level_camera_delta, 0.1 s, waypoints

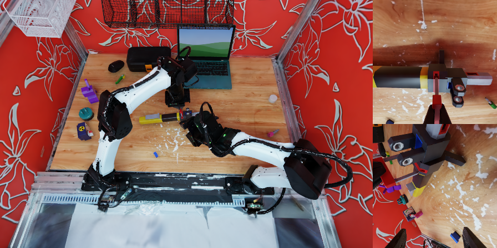R 0 766 368, -61 64 47, 41 76 -50, 62. L -22 747 470, 12 99 1, 99 -12 5, 8. Camera 869, 1 89 46, 100 -1 0

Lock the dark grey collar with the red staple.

R500499500500500500501 L502508500500500500494
